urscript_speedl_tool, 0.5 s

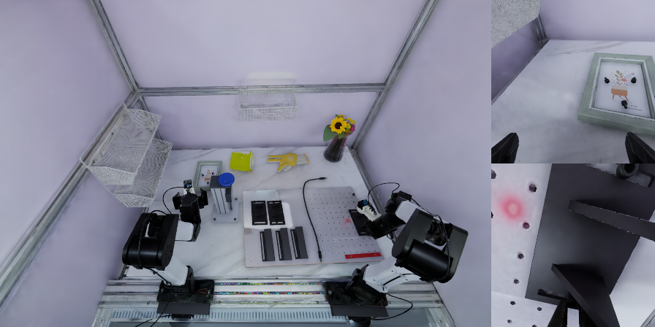R 504 848 328, -4 99 10, 94 0 35, 8. L -275 784 496, -30 33 89, 95 12 28, 95. Camera 879, -2 76 65, 100 3 0

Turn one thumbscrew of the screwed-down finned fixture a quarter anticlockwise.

speedl(in_tool([0.001, 0.005, 0.000, 0.08, 0.00, -0.73]), a=5) # right
rq_move(255) # right
speedl(in_tool([0.000, 0.000, 0.000, 0.00, 0.00, 0.00]), a=5) # left
rq_move(0) # left
